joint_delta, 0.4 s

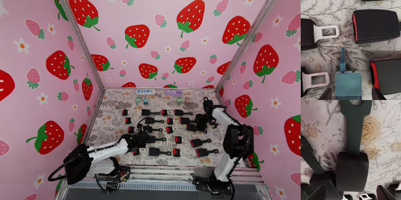R joints 5 111 82 -58 -16 100, 362 -229 62, 2 28 -96, -100 9 0, 65. L joints -49 68 33 -34 -23 -46, 204 173 55, 51 1 -86, 3 -100 1, 52. Camera -108 49 903, 62 9 -78, 13 -99 -1

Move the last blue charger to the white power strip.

R494498493501499510501 L496492498491484491499
